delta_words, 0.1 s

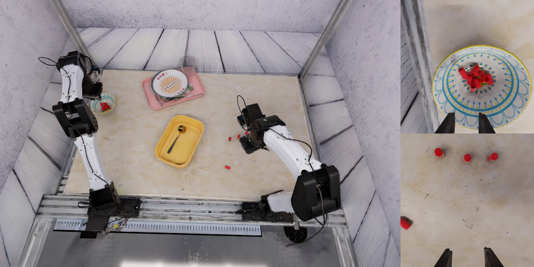R 216 832 404, 6 97 21, 90 -15 40, 30. L -486 853 662, -4 99 12, 100 5 -6, 21. Camera 951, 1 87 48, 100 -1 0

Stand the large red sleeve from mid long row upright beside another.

R left 49 near 34 tipnear 8 ccw 18 tipright 4 open 1 L right 1 up 11 near 1 tipaway 1 open 1
